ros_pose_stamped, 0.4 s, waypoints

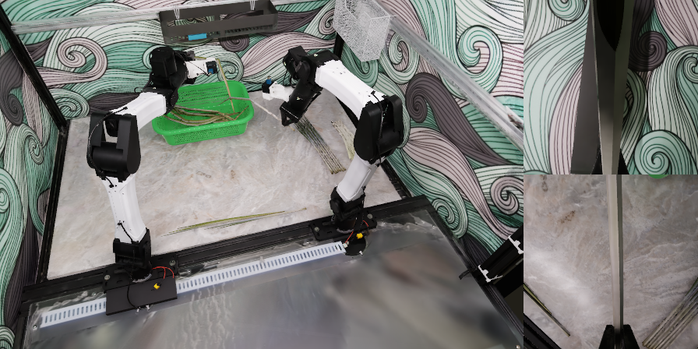R 278 -194 218, 24 26 -93, 71 -70 -1, 6. L 527 48 341, 88 -48 -2, -8 -10 -99, 2. Camera -509 94 929, 63 -17 -75, -26 -97 0
right_pose: {position: {x: 0.2781, y: -0.1941, z: 0.2178}, orientation: {x: -0.907, y: -0.380, z: -0.164, w: 0.076}}
right_gripper: {position: 0.0062}
left_pose: {position: {x: 0.5269, y: 0.0479, z: 0.3407}, orientation: {x: -0.403, y: 0.591, z: -0.622, w: 0.320}}
left_gripper: {position: 0.0023}

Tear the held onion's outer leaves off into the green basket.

right_pose: {position: {x: 0.2671, y: -0.2470, z: 0.2033}, orientation: {x: -0.907, y: -0.379, z: -0.169, w: 0.075}}
right_gripper: {position: 0.0040}
left_pose: {position: {x: 0.5476, y: 0.0481, z: 0.3380}, orientation: {x: -0.404, y: 0.619, z: -0.552, w: 0.386}}
left_gripper: {position: 0.0009}
